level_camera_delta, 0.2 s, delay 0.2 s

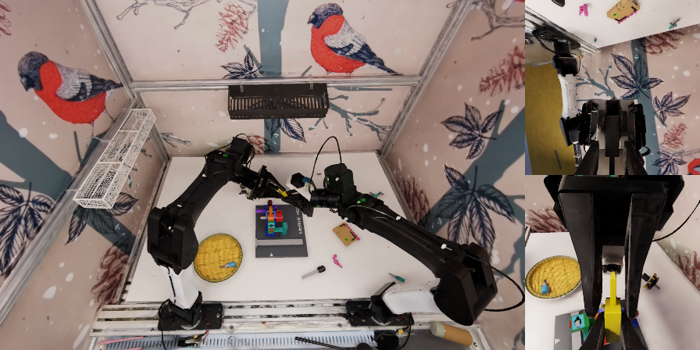R 67 619 417, -87 39 30, 27 -13 95, 10. L 50 595 418, 90 38 -22, 28 -12 95, 22. Camera 883, -1 77 64, 100 1 0

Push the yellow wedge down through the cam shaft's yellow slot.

R500500500500500500490 L475490506500500499499
